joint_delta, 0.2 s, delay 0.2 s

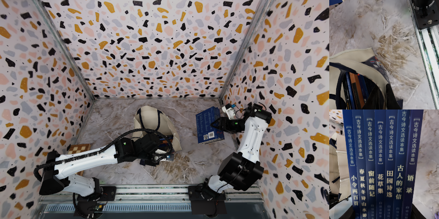R joints -34 88 92 -92 -43 -30, 276 -350 274, 40 56 -72, 10 -81 -58, 57. L joints -68 84 72 -42 2 36, 139 -58 204, 19 -57 -80, -93 15 -33, 8. Camera -122 -67 895, 64 -1 -77, 0 -100 0

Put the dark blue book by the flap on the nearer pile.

R418406290621344572461 L506488499485500507492
